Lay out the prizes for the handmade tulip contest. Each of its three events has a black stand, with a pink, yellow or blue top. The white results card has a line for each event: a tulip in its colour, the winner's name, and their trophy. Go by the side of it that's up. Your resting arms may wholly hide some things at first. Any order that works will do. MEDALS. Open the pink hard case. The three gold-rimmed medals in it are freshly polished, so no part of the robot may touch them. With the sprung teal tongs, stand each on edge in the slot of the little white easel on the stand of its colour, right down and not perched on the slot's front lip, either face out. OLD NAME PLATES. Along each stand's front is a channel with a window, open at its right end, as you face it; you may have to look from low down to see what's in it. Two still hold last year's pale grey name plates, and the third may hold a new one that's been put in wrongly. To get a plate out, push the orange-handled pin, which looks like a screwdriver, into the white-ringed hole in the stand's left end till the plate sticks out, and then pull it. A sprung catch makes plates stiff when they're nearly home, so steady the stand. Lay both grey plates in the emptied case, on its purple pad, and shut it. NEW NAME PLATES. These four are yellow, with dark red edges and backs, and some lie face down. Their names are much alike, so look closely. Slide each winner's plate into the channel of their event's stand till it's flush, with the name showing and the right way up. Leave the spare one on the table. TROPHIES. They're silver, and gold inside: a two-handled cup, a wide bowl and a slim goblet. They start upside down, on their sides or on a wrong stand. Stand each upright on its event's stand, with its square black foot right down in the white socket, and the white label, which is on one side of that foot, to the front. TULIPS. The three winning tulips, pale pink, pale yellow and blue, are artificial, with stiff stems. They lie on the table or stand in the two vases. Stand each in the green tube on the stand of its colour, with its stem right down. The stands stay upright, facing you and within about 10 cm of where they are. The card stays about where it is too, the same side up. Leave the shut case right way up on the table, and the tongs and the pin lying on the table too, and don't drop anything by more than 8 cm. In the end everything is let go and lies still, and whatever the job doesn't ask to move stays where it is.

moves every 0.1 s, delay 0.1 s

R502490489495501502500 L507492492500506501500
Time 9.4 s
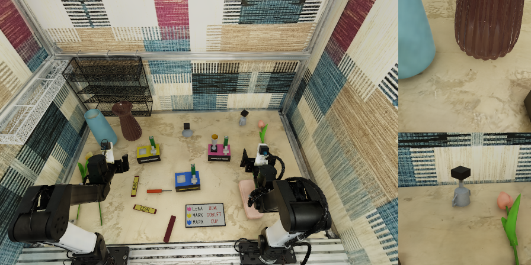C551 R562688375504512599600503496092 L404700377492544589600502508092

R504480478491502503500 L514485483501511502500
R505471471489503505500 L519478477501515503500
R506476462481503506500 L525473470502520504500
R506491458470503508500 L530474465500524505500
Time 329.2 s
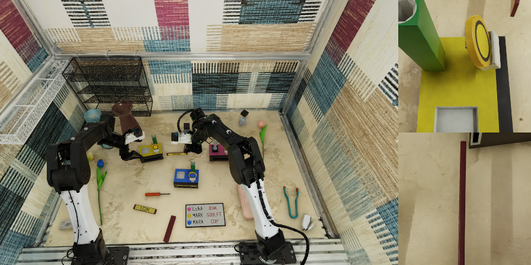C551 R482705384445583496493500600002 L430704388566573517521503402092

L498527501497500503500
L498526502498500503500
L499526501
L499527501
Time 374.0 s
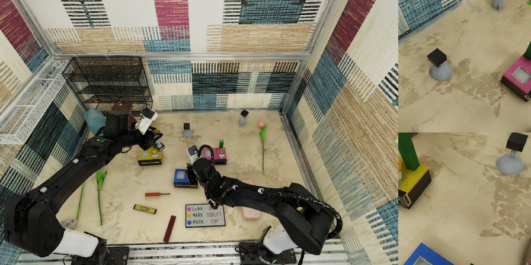C551 R489686359458548577588501548031 L458659378559553561571501430035

R471495504505502505500 L485483482503520498490
R469495505505502505500 L487480483505522498490
R458497505506500505500 L481481486505524497490
R468497502505501504500 L485486490504519498490
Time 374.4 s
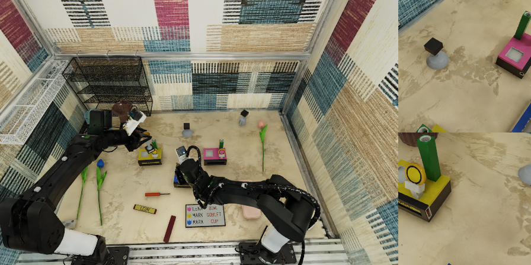C551 R478687359455546577587501550031 L448658375566553552561501421035

R469498502505501504500 L490495490502520498490
R467498503505501504500 L492501489501522498490
R458500504506499505500 L487501492501523497490
R470501501505500504500 L489498493501518497490
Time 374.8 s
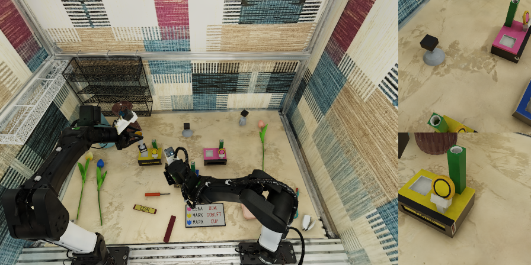C551 R465688360451542576585501553031 L439660377574554541547502412035

R471504500505499504500 L495501493501518496490
R468505501506498504500 L499505494501520496490
R458507502507496505500 L497509500501522496490
R469506499506496503500 L497506498500516495490
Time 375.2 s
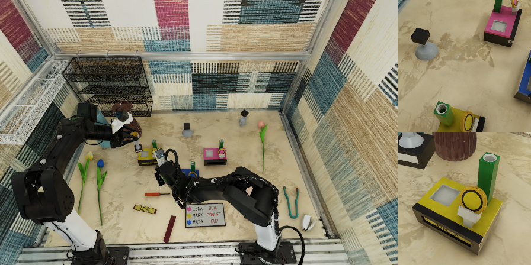C551 R456691361448540576583502556031 L435665379578555531535503406035

R483501498505498503500 L501511499500516495490
R493494498504499503500 L505511500500517494490
R494492498503500503500 L506509505500516494490
R495495498502500502500 L508510503499513494490
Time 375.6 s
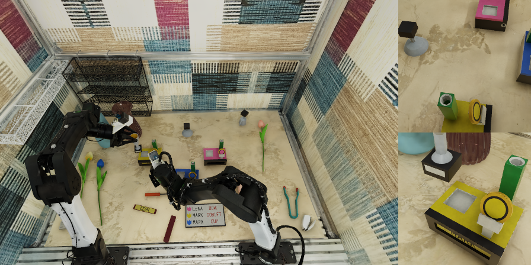C551 R451693361446538575581501558031 L433673383581555520521504402035

R496496498502500502500 L510506498498511494490
R497497498 L511495496499508494490
R498499498 L511495497499506494490
L510496497498505493490
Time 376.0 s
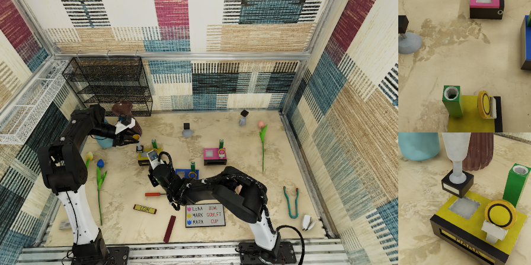C551 R450692361445535575581502559031 L433679386582556513512505401035

R502503500 L510498498497505493490
R502503501 L510499498497504493490
R502503501 L510498495496503494490
R502503500 L510496494497502494490
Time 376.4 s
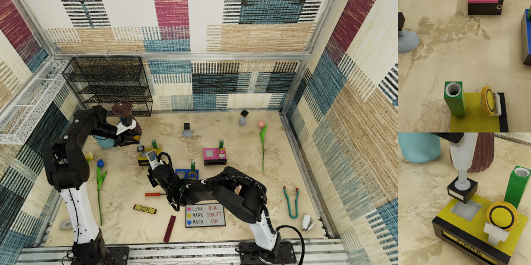C551 R450691361445535576581502558031 L433682387582556510509506401035

R502503500 L510496494497502494490
R501502500 L510499494496501494490
R501502500 L509499494496501494490
R501502500 L509499493496501494490
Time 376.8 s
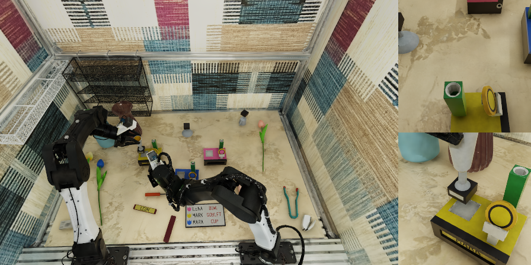C551 R450692361445535576581501558031 L433684387583556510508506401035

R501502500 L509496494496501494490
R501502500 L509495494496501494490
R501502500 L509494494496501494490
R501502500 L509494494496501494490
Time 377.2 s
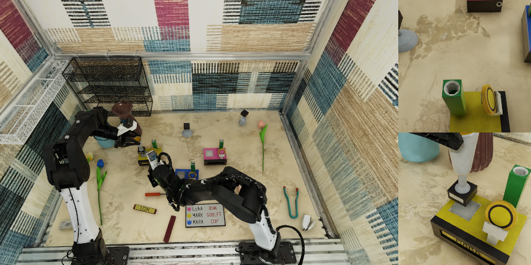C551 R450692361445535576581501558031 L433684387583555510508506401035

R501502500 L508495494496501494490
R501502500 L506496495496501495490
R501502500 L503497496497500497490
L501497498
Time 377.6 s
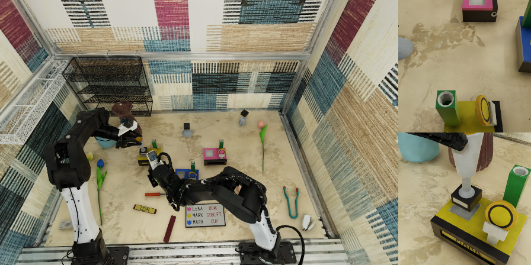C551 R450692361445535576581501558031 L435684386585551507507502400035

L500496500
L500497500
L499498501
L499498501
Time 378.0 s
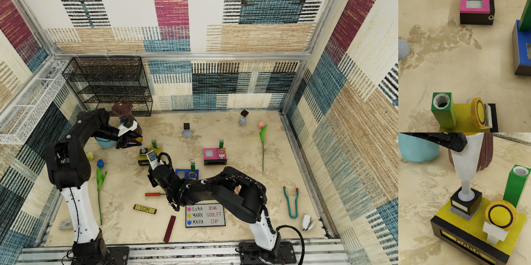C551 R450692361445535576581501558031 L435683385586551507507501400035

L499498501
L499498501
L499498501
L499498501
L499498501
L500498501
L500498501
L498500501500499500490
L497502501498499500490
L497503500
L499503500
L500504499
L500504499
L500505499
L500505498
L500505498
L500505499
L500505499
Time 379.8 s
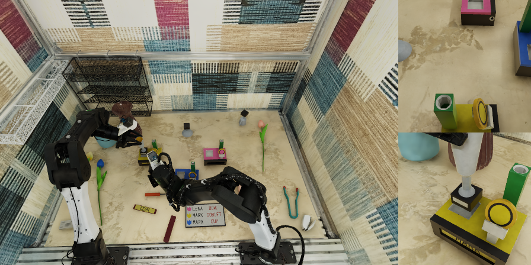C551 R450692361445535576581501558031 L435682386586551507508502400035

L500505499
L500504499
L499502499
hold
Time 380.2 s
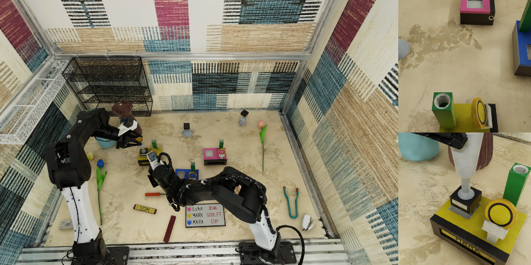C551 R450692361445535576581501558031 L435683386586551507508500400035

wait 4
L499501500
L498500500
L498500500
L498499501
L498500501500499500490
L497502502
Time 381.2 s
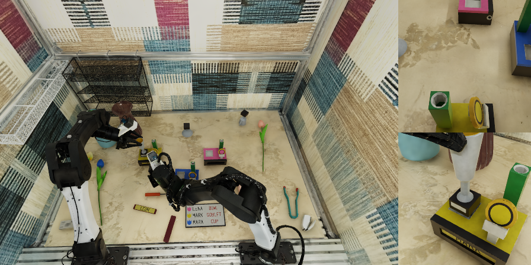C551 R450692361445535576581501558031 L435684385586551506508498400035

L497504502499499500490
L497506502
L498507502
L498506502499499500490
L498505502
L498505502
L498505502
L498505501
L498505501
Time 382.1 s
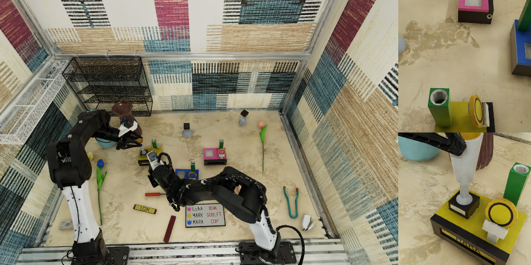C551 R450692361445535576581501558031 L435685385586550505508497400035

L499505501
L499505501
L499505501
L499504500
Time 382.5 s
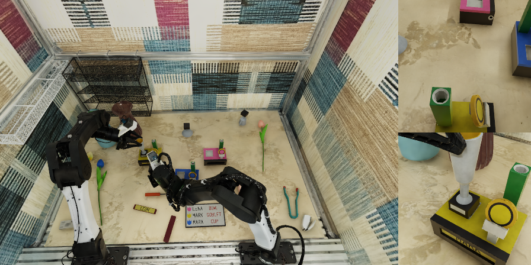C551 R450692361445535576581501558031 L435685386587550506509496401035

L499504500
L499504500
L500504500
L500504500
L500504500
L500504500
L499501501502501501490
L499497502503501501490
L499498502503501501490
L499498502503501501490
L499500502503501501490
L499502502
L499504502502501501490
L499505502501501500490
L499505502
L499505502
L500505501
L500505501
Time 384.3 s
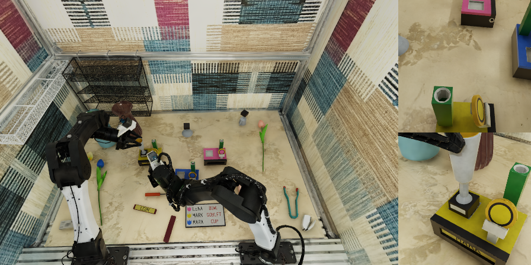C551 R450692361445535576581501558031 L434685386588548507510495401035

L499506501501502502490
L499506501501502502490
L499505502502502502490
L500505502502502503490
L499506502502502503490
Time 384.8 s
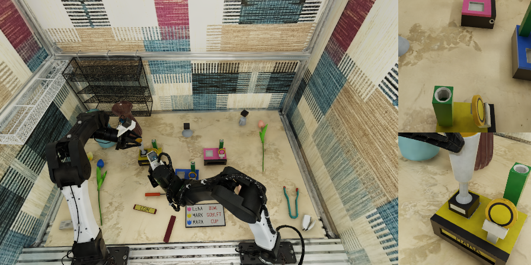C551 R450692361445535576581501558031 L434685386588547507510495401035

L499506502502501503490
L499505502502501503490
L499506502502501503490
L499506501501501503490
L499500501502501502490
L500494500503500501490
L500492501504501501490
L500491501505501501490
L499491501505501501490
L499491501505501501490
L499492501505501501490
L500492501505501501490
L500492501505501501490
L500492501505501501490
L500492501505501501490
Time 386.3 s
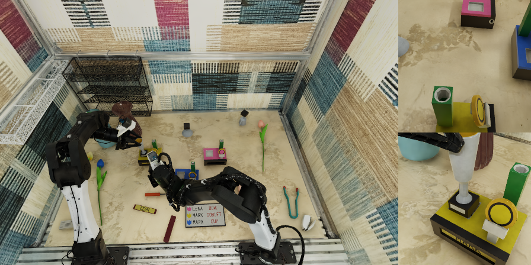C551 R450692361445535576581501558031 L434685386588547507510495401035

L500492501504501501490
L500492501504501501490
L499492502504500501490
L499492502503500501490
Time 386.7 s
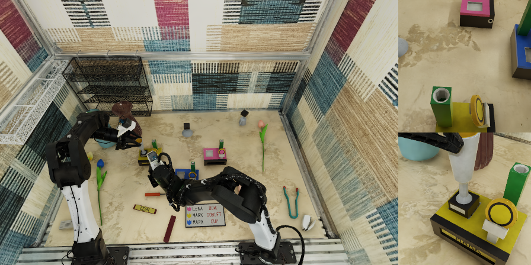C551 R450692361445535576581501558031 L434685385588548506509496400035

L500493502
L501490500
L502489499499499497490
L502489499499499497490
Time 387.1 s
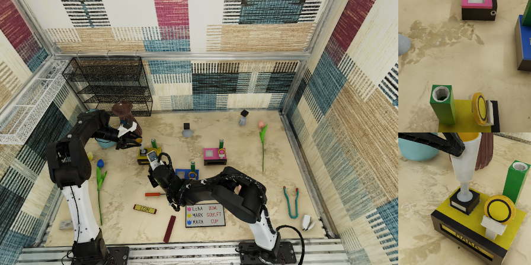C551 R450692361445535576581501558031 L434686386586550507507501400035

L502489499499499497490
L502489499499499497490
L502490499499499497490
L502492499499499497490
L502495498498499497490
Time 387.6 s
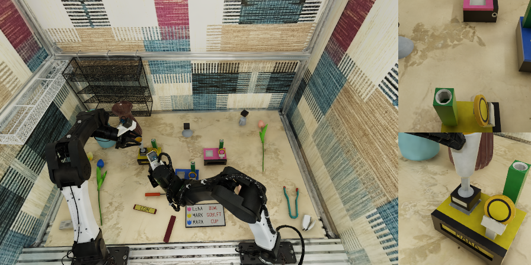C551 R450692361445535576581501558031 L434684387586550508508503400035

L502499498497499497490
L501501498497499498490
L500502498
L500503499
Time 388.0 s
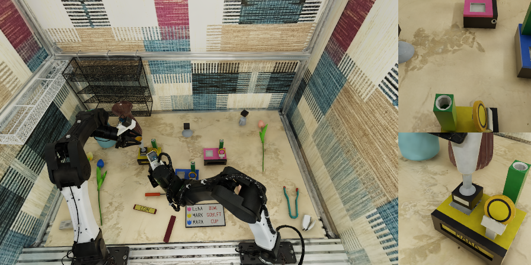C551 R450692361445535576581501558031 L435683387587548508508501400035

L500503499
L500503499
L500503499
L499503499
L500503499
L500503499
L500502499
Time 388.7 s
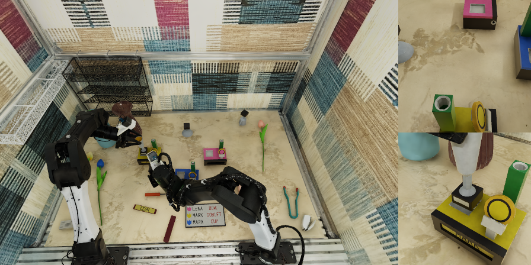C551 R450692361445535576581501558031 L435683386587548508509500400035

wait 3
L498500500
L498499500
L497500501
L496501501501500501490
L497502501
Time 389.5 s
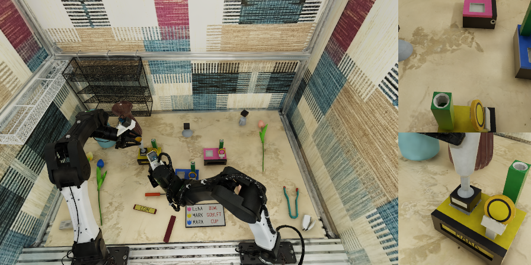C551 R450692361445535576581501558031 L434683386587548508509499400035

L498504501
L499505501500500501490
L499507501
L499506502
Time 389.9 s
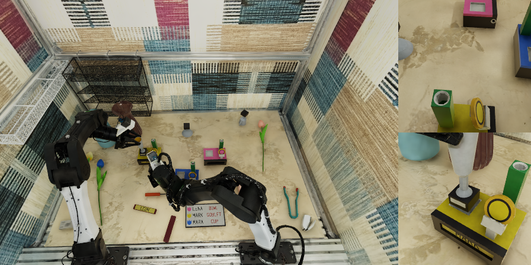C551 R450692361445535576581501558031 L434683386587548508510499400035

L499505502
L499504502
L499505502
L499505502
L499504502
L499504502
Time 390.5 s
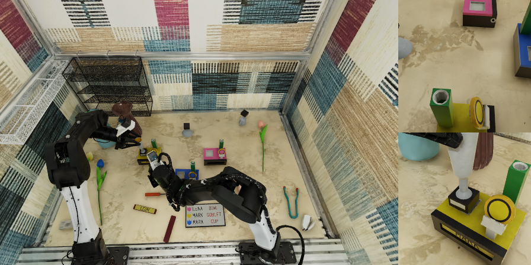C551 R450692361445535576581501558031 L434684386587548508510499400035

L499504502
L499503501
L499503501
L499503500
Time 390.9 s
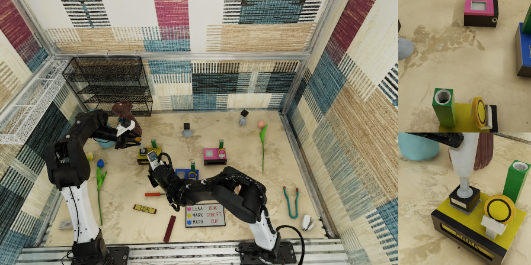C551 R450692361445535576581501558031 L434684386587548508510500400035

L499503500
L499503500
L499503500
L499503500
L500502501
L500502501
hold
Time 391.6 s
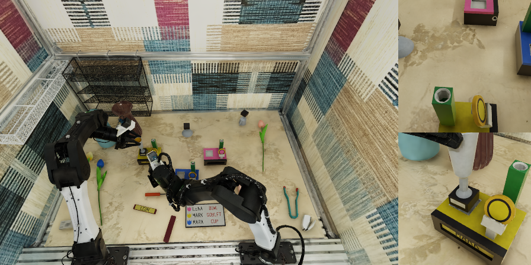C551 R450692361445535576581501558031 L433684386587549508510500400035

hold
hold
hold
hold
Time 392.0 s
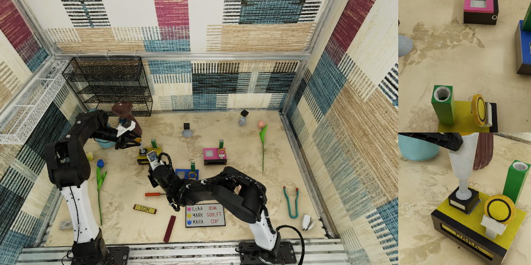C551 R450692361445535576581501558031 L433685386587549508510499400035

hold
L500500501501501501490
L501500501
L501501501502501500490
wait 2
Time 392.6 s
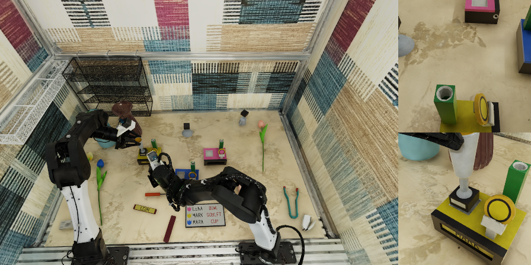C551 R450692361445535576581501558031 L433685387587549508510500400035

hold
hold
hold
hold
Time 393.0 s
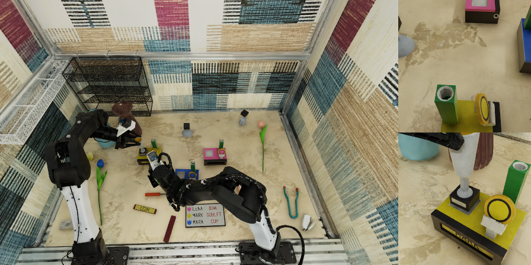C551 R450692361445535576581501558031 L433685387587549508509501400035

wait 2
L500501500
L500501500499500500490
L500502500
L500504500
L499505500498500500490
L499507501
L500508501497500500490
L500509501496500500490
L500509501496500500490
L499509501496500500490
L499509500497500501490
L499510500497500501490
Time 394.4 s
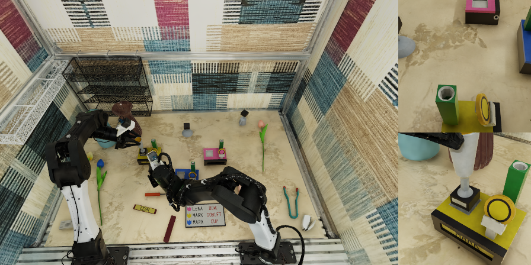C551 R450692361445535576581501558031 L433685387587548508509500400035

L499509500
L499509500
L499509500
L499509500
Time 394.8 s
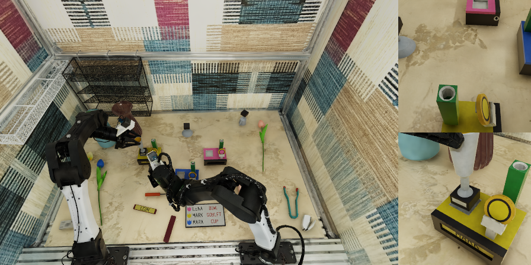C551 R450692361445535576581501558031 L433685387588548508510500400035

L499509500
L499509499
L499509499
L499510499
L499509499
L500503499
L500497498499500501490
L500497498
L500497498
L500497498
L500497498
L500497498
L500497498
L500497498
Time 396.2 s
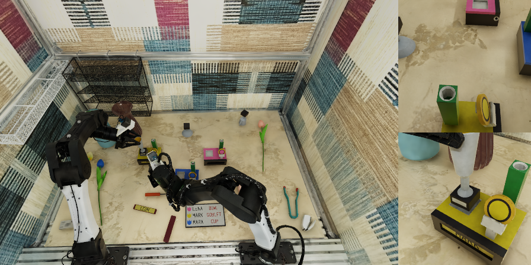C551 R450692361445535576581501558031 L433685387587548508509499400035

L500497498
L500497498
L500497498
L500497498
L500497498
L500498498
L500498498
L500498498
L500498498
L500498499
L500498499
L500498499
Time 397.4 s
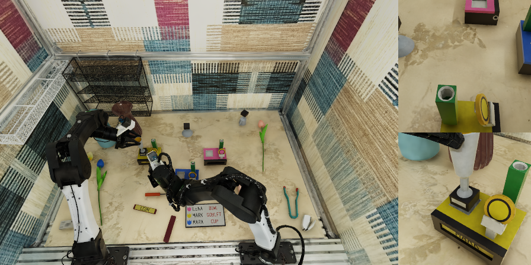C551 R450692361445535576581501558031 L433685387587548507509498400035

L499497501
L500497501
L500497502
L500498502
L500498503
L500498503
L500498503
L500498503
L500499503
L500500504
L500501504
L501502504
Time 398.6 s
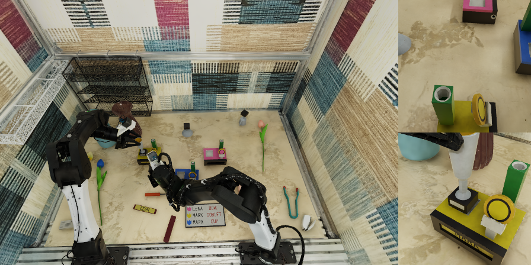C551 R450692361445535576581501558031 L433685387587549507509497400035

L501502504
L500502504
L500502504
L500502504
L501502504
L500502504
L500501504
L500501504
L501502503
L501502501
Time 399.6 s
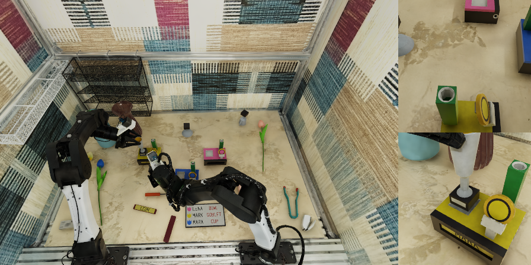C551 R450692361445535576581501558031 L433685388587549507509499400035

L501502500
hold
L501502499
L501502499
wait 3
